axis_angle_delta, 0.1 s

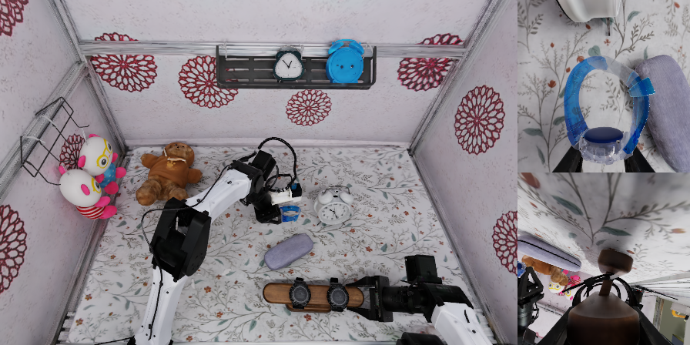R 145 -188 78, 24 75 -62, -95 6 -30, 51. L 392 -6 74, 1 -47 -88, -99 -15 7, 35. Camera -113 64 882, 64 -2 -76, -1 -100 1

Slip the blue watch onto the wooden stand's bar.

right position: 0.0 0.0 0.0; rotation: 0.23 -0.75 -0.62 0.1; gripper: 4.6
left position: -2.1 0.8 0.2; rotation: -0.12 0.62 0.77 16.0; gripper: 3.1
